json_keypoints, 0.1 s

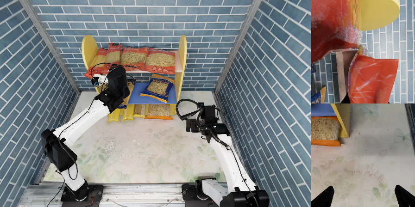R 299 -296 199, 62 0 -79, 0 -100 0, 92. L 479 135 439, 93 36 -1, 2 -4 100, 23. Camera -123 -65 881, 64 -1 -77, -1 -100 0
{"right": {"points": [224.6, -295.7, 293.5, 298.5, -240.1, 198.8, 298.6, -351.8, 199.2]}, "left": {"points": [367.3, 91.7, 440.0, 479.8, 133.8, 460.6, 478.8, 135.5, 417.7]}}

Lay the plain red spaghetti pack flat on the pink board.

{"right": {"points": [224.5, -295.7, 293.4, 298.5, -239.8, 198.8, 298.6, -352.2, 199.2]}, "left": {"points": [363.5, 89.1, 437.4, 474.6, 134.8, 445.3, 474.2, 135.1, 425.3]}}
